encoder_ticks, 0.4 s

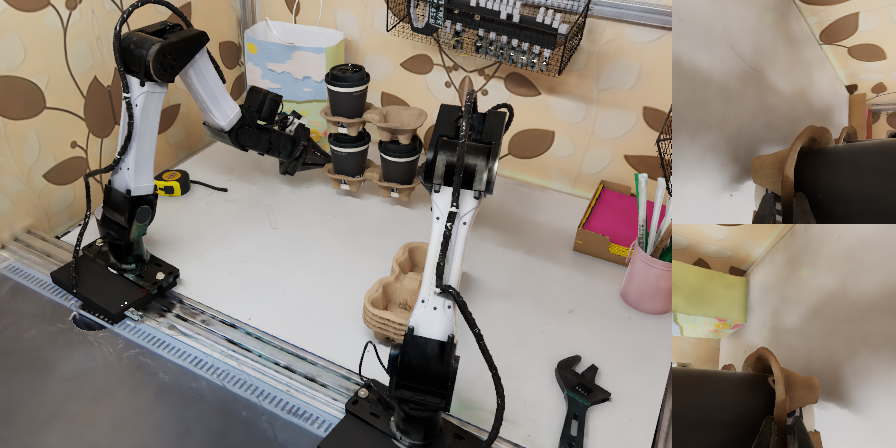R joints 20 130 83 14 -36 51, 502 -14 83, 43 79 -44, 7 -52 -85, 7. L joints -3 110 46 31 33 -54, 448 198 74, 69 -57 -45, 16 -49 86, 7. Camera -533 -560 763, 66 49 -57, 60 -80 0
2275,3527,2989,2204,1635,2623,7,2019,3302,2570,2404,2421,1437,7

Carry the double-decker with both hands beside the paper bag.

2325,3587,3090,2207,1679,2669,4,2101,3293,2592,2370,2498,1494,5
